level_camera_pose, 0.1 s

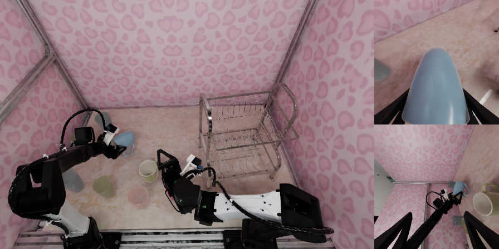R -100 608 346, -49 2 87, 2 100 -1, 94. L -357 784 538, 46 64 62, 80 0 -60, 83. Camera 875, -2 76 64, 100 2 0
R475652337451502587502600499094 L411696384546564562580500440083

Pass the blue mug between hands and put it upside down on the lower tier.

L415683385543552574573528438042
